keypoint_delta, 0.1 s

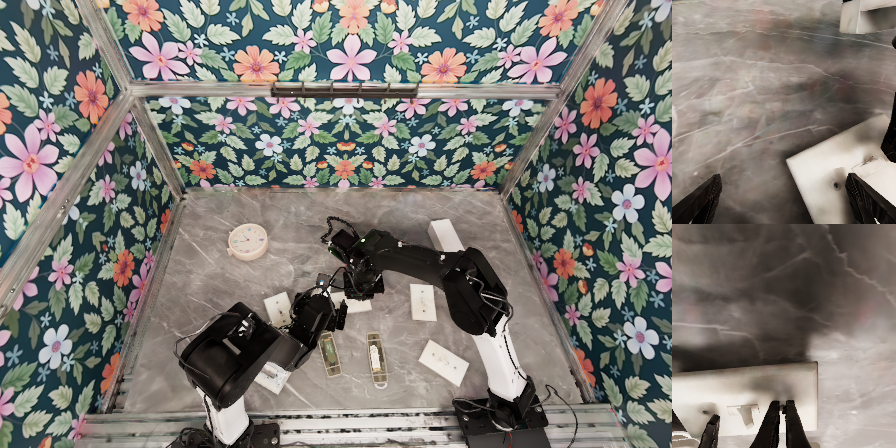R 84 885 432, 1 100 -1, 100 0 6, 5. L -13 886 426, 23 54 81, 96 -1 -27, 91. Camera 923, 1 79 61, 100 -2 0

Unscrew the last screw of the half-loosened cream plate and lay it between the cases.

R500497500509500489491500510 L498507496500510493492504498
